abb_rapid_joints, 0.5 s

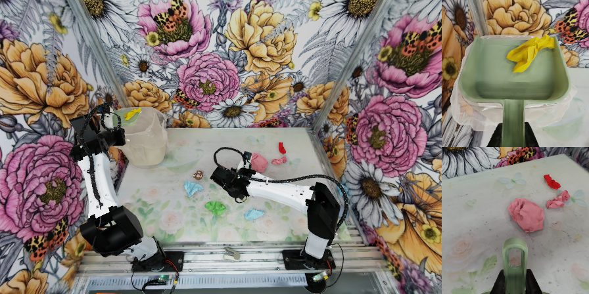R joints 57 105 84 -55 55 71, 321 -59 172, 77 -32 -55, -38 -93 2, 18. L joints 30 87 93 -39 24 14, 412 459 339, 87 3 -50, 4 -100 1, 19. Camera -125 56 884, 64 -1 -77, -1 -100 0
T_ROB_R: MoveAbsJ [57.0,104.8,83.9,-54.5,55.4,71.4], vmax, fine, tool0;
T_ROB_R: g_MoveTo 17.6;
T_ROB_L: MoveAbsJ [30.3,87.0,93.5,-39.2,23.9,13.7], vmax, fine, tool0;
T_ROB_L: g_MoveTo 19.0;

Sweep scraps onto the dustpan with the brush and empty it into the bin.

T_ROB_R: MoveAbsJ [34.4,106.3,82.7,-23.1,40.7,33.6], vmax, fine, tool0;
T_ROB_R: g_MoveTo 0.0;
T_ROB_L: MoveAbsJ [23.4,108.1,134.0,-76.9,17.2,-11.7], vmax, fine, tool0;
T_ROB_L: g_MoveTo 0.0;
